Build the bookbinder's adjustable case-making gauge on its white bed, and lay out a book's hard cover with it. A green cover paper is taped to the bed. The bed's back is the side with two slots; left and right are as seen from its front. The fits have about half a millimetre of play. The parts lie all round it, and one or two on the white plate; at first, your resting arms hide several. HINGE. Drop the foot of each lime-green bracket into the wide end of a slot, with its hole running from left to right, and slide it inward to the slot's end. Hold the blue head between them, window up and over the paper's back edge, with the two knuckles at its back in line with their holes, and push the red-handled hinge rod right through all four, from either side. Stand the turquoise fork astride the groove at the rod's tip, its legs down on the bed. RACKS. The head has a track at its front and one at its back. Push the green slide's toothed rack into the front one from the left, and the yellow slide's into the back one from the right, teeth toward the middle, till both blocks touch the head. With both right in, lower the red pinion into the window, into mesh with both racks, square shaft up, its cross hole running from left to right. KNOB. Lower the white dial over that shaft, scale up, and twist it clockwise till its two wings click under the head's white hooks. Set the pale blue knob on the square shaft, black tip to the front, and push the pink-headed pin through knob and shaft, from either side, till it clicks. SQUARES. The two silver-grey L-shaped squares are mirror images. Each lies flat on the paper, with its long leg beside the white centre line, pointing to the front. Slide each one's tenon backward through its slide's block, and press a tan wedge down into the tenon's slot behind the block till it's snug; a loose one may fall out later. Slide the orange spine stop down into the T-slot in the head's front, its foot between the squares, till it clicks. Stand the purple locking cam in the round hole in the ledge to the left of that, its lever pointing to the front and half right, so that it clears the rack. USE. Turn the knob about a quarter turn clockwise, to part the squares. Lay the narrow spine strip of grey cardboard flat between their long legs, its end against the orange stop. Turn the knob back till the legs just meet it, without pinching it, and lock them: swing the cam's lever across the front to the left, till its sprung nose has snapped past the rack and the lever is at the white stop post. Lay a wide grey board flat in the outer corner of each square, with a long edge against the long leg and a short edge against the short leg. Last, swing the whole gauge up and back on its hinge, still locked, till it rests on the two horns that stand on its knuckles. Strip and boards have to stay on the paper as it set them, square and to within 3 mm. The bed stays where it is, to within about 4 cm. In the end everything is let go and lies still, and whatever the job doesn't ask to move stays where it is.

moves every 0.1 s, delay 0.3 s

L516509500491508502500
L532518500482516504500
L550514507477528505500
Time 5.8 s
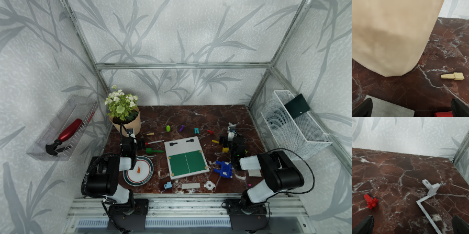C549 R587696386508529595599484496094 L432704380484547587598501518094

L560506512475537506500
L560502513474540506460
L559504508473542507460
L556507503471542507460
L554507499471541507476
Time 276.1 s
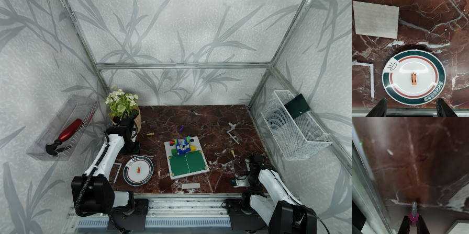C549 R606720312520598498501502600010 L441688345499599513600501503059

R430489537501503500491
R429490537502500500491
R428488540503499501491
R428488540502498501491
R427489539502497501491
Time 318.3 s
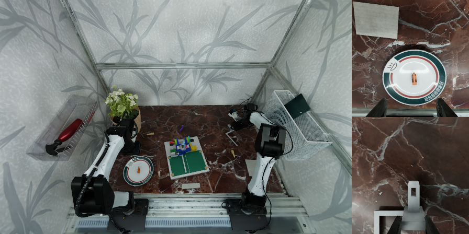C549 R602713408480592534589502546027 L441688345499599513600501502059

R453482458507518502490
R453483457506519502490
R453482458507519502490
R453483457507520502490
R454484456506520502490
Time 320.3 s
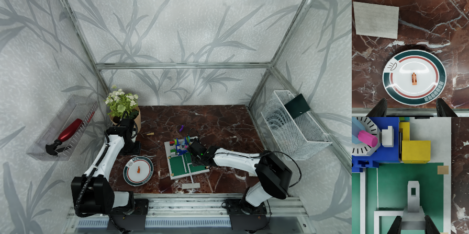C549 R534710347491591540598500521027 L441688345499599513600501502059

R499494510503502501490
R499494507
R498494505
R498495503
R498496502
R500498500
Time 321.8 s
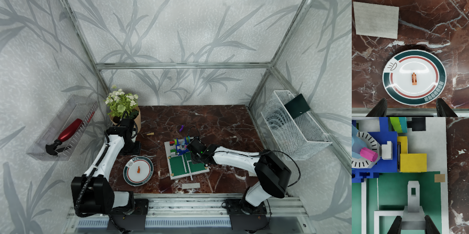C549 R533708351491590543598501519027 L441688345499599513600501502059

R497506505
R496506504
R496504504
R496504504
R495503505
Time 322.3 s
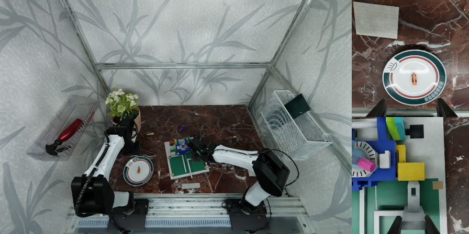C549 R533709354491590544598500519027 L441688345499599513600501502059

R495502506
R495502505
R495501503
R495502501
R495502501
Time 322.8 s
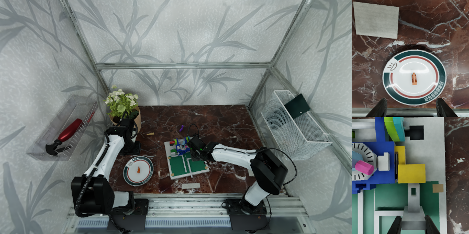C549 R533710355492590543598499519028 L441688345499599513600501502059

R495502501
R495501501
R495500500
R496500500
R496500500
R496500500
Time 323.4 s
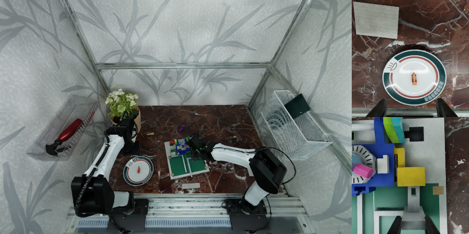C549 R533710355492590543598500519028 L441688345499599513600501502059

R497500500
R498499500
hold
hold
hold
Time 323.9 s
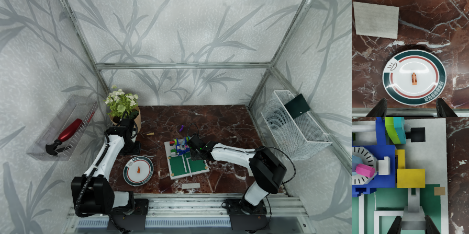C549 R533710356491590543598500520028 L441688345499599513600501502059

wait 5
R499499502
R498499504500499500490
R499499506
R500500508500499500490
R500501510
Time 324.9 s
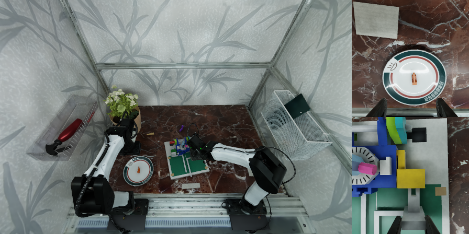C549 R532710356490590542598501520028 L441688345499599513600501502059

R500501512
R500500513
R500500513
R500500513
R500500514
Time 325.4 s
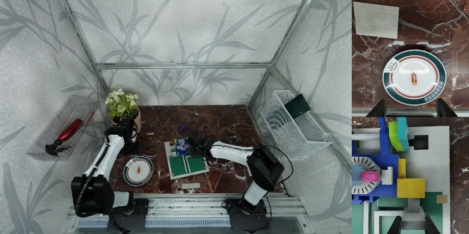C549 R531710360489590542598502521028 L441688345499599513600501502059

R500499512501501500490
R500498509502501500490
R501498506
R501498505
R501498505
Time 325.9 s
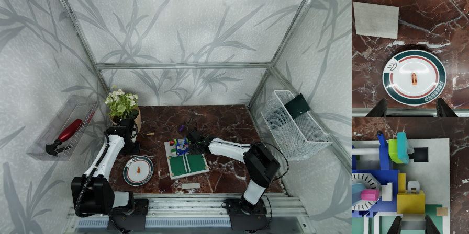C549 R531710364489590542598502521028 L441688345499599513600501502059

R501498505
R501498505
R501498505
R501498505
R501498504
R501498503
R501498503
R501498503
R501498503
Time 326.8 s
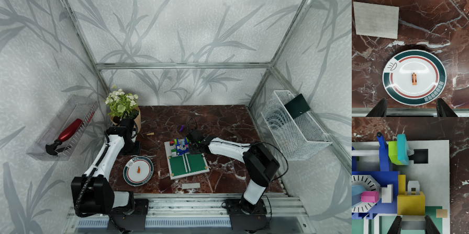C549 R531710364489590542598502521028 L441688345499599513600501502059

R501498502
R501498502
R501498502
R501498502
R500498502
R500499502
R500499502
R500499502
R500499502
R500499502
hold
R500499501501501500514
R500499501501500500511
R500499501501500500510
R504507490495499498500
R507513482491498496500
R508514481491498496500
R507513482492498497500
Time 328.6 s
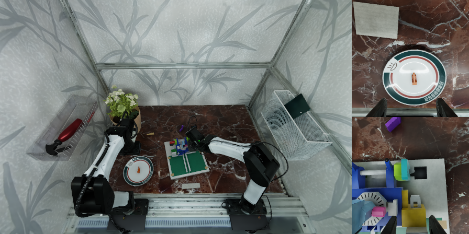C549 R529706370487585551598503519038 L441688345499599513600501502059

R505511485493498498500
R504509488494498498500
R502505492496499499500
R500503496
hold
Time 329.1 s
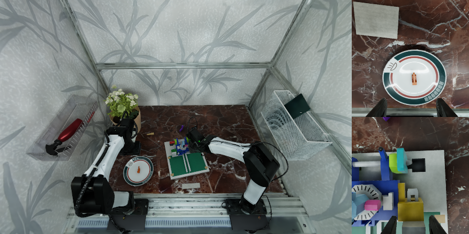C549 R530708367489588546598502520038 L441688345499599513600501502059

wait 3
R502497498
R503494495499500499500
R503488492
R503481491500499499500
R508471492503499500500
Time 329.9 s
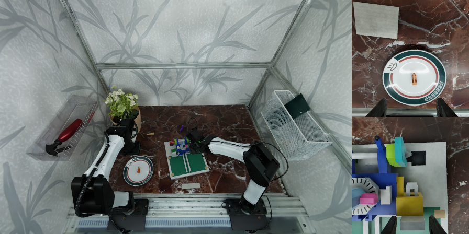C549 R531710364490590542598501520038 L441688345499599513600501502059

R514465492505498501500
R535470493507499502500
R556481493509499501500
R572494493508499499500
R572499496509498500500
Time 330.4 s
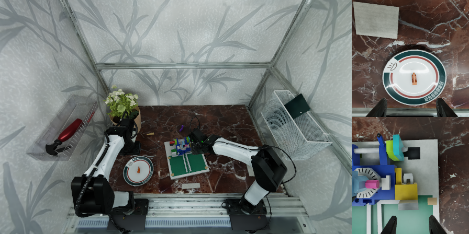C549 R535701361488589544598503521038 L441688345499599513600501502059

R566499498510496501491
R564499498511494501491
R564497502514494501495
R564495506516494500500
R560502512515497499500
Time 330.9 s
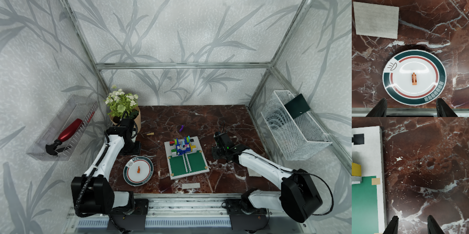C549 R569703355492586550599501513030 L441688345499599513600501502059

R554510516513498499500
R531518513507498499500
R512521509502498500500
R497510510503495500500
R497500511504496500500
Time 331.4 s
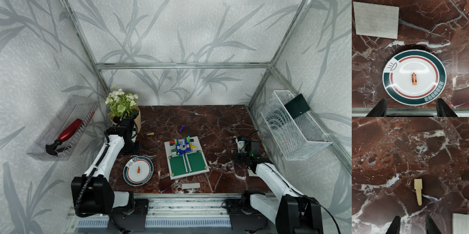C549 R596708354498582558600500503030 L441688345499599513600501502059

R497494511505497499500
R498494510505497499500
R498495509504497499500
R498495508504497499500
R498496506503498500500
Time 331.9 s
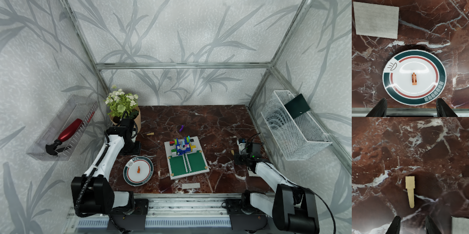C549 R598713354497582557600501504030 L441688345499599513600501502059

R498497504
R498498503
R499499501
hold
hold
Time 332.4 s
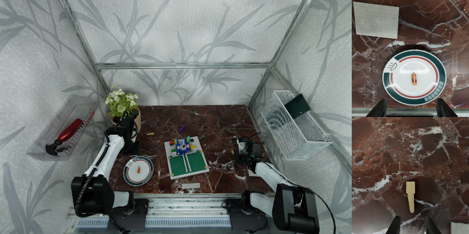C549 R597712356497580559600500506030 L441688345499599513600501502059

hold
R500501507502500500500
R500502513505500499500
R499509515504500499500
R499514514504500499500
R500519509502501500500
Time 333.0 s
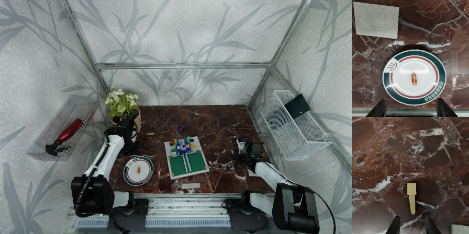C549 R597713357496580560600500507030 L441688345499599513600501502059

R501519505501502500500
R501515503500502500500
R501512501499502500500
R502508499
R502505498
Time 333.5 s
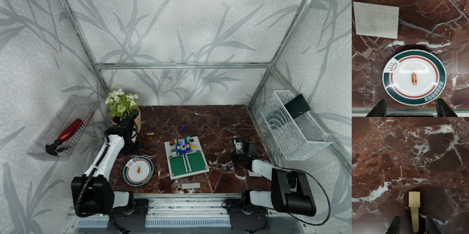C549 R596720360495580560600500508030 L441688345499599513600501502059

R502503497
R502503497
R502503497
R502504497
R502503497
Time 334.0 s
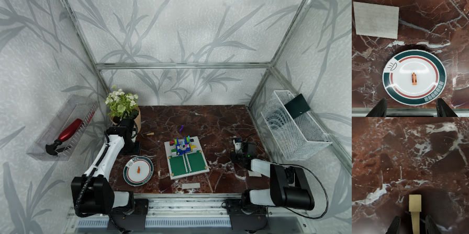C549 R596721361495580560600500509030 L441688345499599513600501502059

R502503497
R501502498
hold
hold
hold
hold
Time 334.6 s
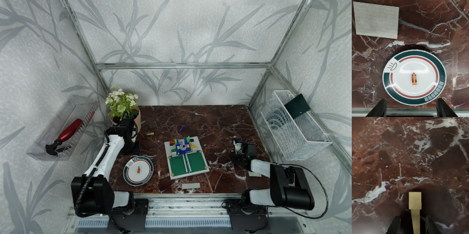C549 R596722360495580560600501507030 L441688345499599513600501502059

R500500500500500500470
R500500500500500500470
R500500501500500500488
R500500500500500500492
R500500500500500500492
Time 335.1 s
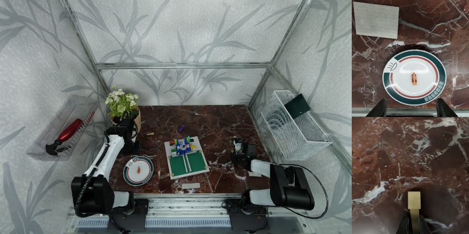C549 R596722360496580560600500507009 L441688345499599513600501502059

R500500500500500500492
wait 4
R499495493496500500492 L516496498493492492500
R499489487492500500492 L531491496485483485500
R479472490496494499492 L545485501478477478500
R460456498503488497492 L554481504474473473500
R438450506510479497492 L553480506472471471476
R429454508513476496492 L551479506471471470476
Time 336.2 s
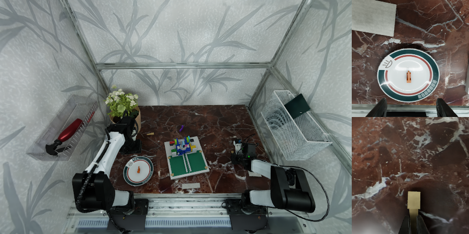C549 R595721358496582557600500507009 L444686346504600508599495510059

R426462505513473496492 L549479506471471470486
R424464504514471496492 L548479507470471470500
R424461506515470496492 L549478509470471469500
R421458508517468497492 L549477513470471469500
R419459508517467497492 L551479517472471469500
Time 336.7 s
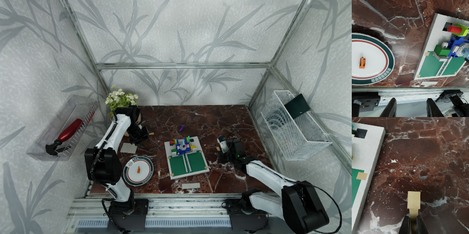C549 R567707358477576561591494541009 L461680355537592490585471545036

R419460506517467497492 L553480521473472470500
R419460506516469498492 L554491516478477474500
R419460505515470499492 L554502511482483479500
R427462505513476500492 L543510500487491486500
R434465504510480500492 L529510494491497493500
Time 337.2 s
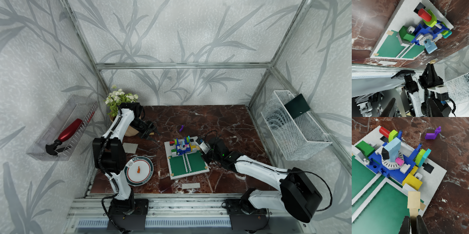C549 R532696356453569555561480577009 L479674363571569486549466580036

R447470503508485502492 L516502495496499496500
R458474503506489502492 L509498495497500497500
R476483502504493502492 L505497494497500497500
R487487502502496501492 L504496494497500497500
R494489502502497501492 L504496494497500497500
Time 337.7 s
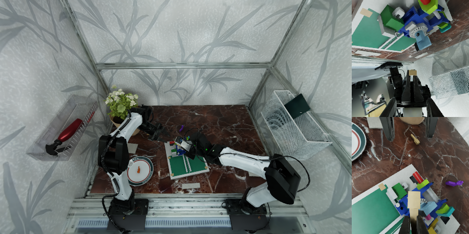C549 R507687357441564549541471587009 L489679362577562484542470586036

R494489502501498502492 L505496494497500497500
R494488502502498502492 L505496494497500497500
R494489502502498502492 L504495494497500497500
R495490502501498502492 L503495495498500497500
R497494501 L503495496498500497500
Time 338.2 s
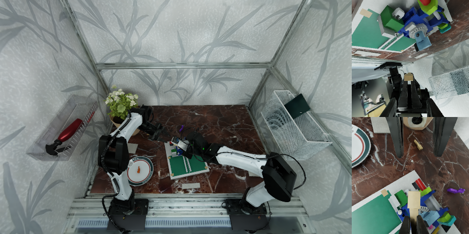C549 R505686357440564549539470587009 L489679362577562483542471586036

R498497500 L502497496
L501498497
L500499498
hold
hold
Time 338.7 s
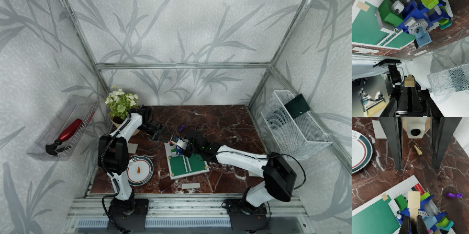C549 R504684357438562548538470588009 L490678361579559483540471587036

hold
hold
hold
L505503503502499501500
L510507505502498501500
